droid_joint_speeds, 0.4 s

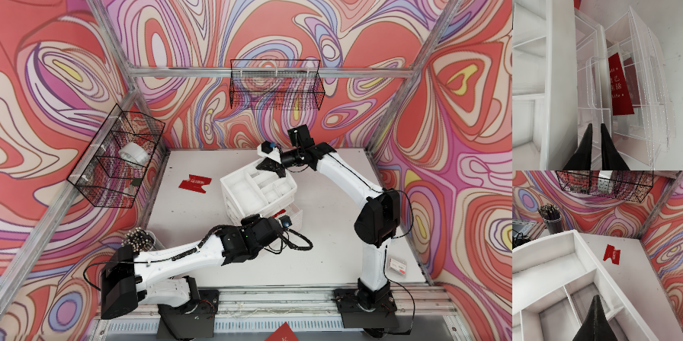R joints 29 116 111 -39 -49 -45, 390 58 269, 4 90 -44, 99 2 12, 0. L joints -67 71 52 -33 -38 21, 221 59 180, 75 -19 -63, -65 -37 -67, 9. Camera -123 75 879, 63 -1 -77, -1 -100 0

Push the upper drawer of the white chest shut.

[0.00, 0.00, 0.00, 0.01, 0.01, 0.00, 1.00, -0.01, 0.00, 0.00, 0.00, -0.02, -0.01, 0.90]
